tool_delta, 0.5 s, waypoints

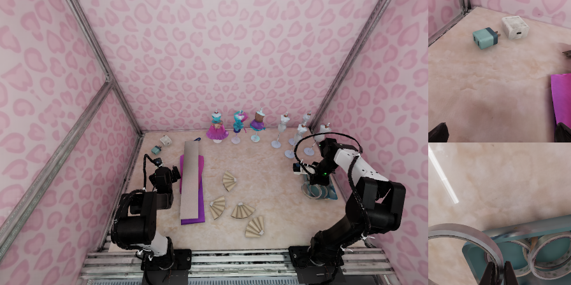R 447 782 401, -4 100 1, 34 1 94, 6. L -277 804 485, -28 47 84, 93 -8 35, 93. Camera 878, -2 77 64, 100 2 0

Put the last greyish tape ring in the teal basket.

R456545494503503476494 L500500500500500500500
